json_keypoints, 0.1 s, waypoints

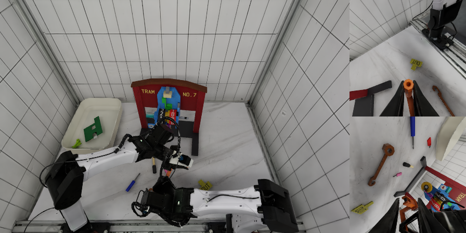R 158 -19 136, 73 22 -65, 46 55 70, 34. L 218 -114 157, -15 -79 -59, -88 39 -29, 16. Camera -120 -62 880, 64 0 -76, 0 -100 0
{"right": {"points": [70.3, -44.9, 213.1, 145.8, -34.0, 116.6, 170.7, -4.2, 154.8]}, "left": {"points": [236.6, -19.4, 228.5, 202.6, -107.3, 152.0, 234.3, -121.2, 162.5]}}

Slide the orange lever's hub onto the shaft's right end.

{"right": {"points": [82.7, -51.9, 219.2, 154.8, -21.0, 124.3, 182.7, -1.5, 167.8]}, "left": {"points": [254.2, -28.0, 253.1, 238.5, -133.6, 197.4, 257.1, -137.7, 203.6]}}
